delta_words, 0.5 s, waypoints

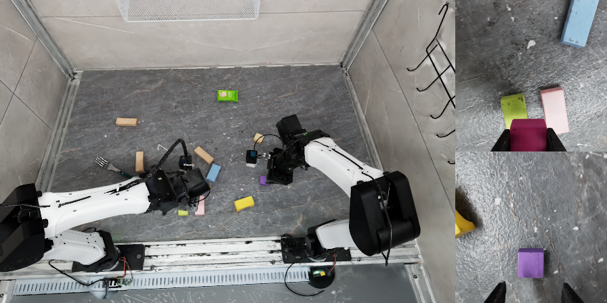R 144 805 342, -33 94 3, 14 1 99, 48. L -118 789 258, 6 95 30, 99 -2 -13, 29. Camera 862, 1 88 47, 100 -1 0

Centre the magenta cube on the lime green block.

R right 0 close 1 L left 17 down 13 near 9 tipaway 2 ccw 11 tipleft 2 close 11
